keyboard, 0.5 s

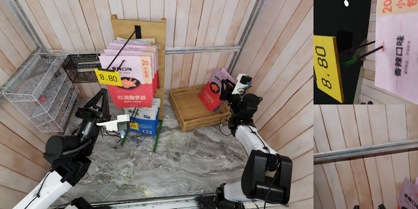R 330 490 575, -16 -18 97, 96 18 19, 19. L -171 331 340, 33 -57 75, 10 81 58, 2. Camera 858, -1 75 66, 100 1 0

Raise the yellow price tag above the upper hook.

R> d43 f35 w22 k2 e9 L> x1
